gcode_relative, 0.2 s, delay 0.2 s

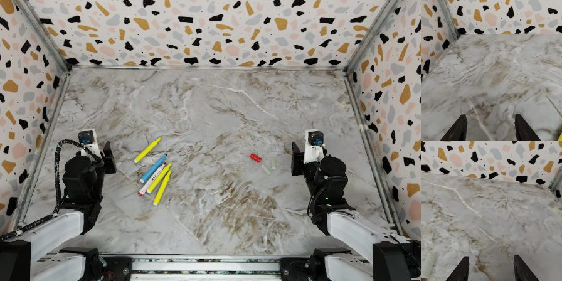R 341 -288 112, 95 4 -32, 7 -99 9, 47. L 336 323 108, 93 17 -33, 15 -99 -7, 48. Camera -27 -9 819, 47 0 -88, 0 -100 0

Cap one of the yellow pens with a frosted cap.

T1 G91 G1 X-18.1 Y38.8 Z-6.8 A-5.4 B11.7 C16.7 S35.0
T2 G91 G1 X0.2 Y-25.9 Z-14.0 A1.4 B11.7 C-14.6 S35.0
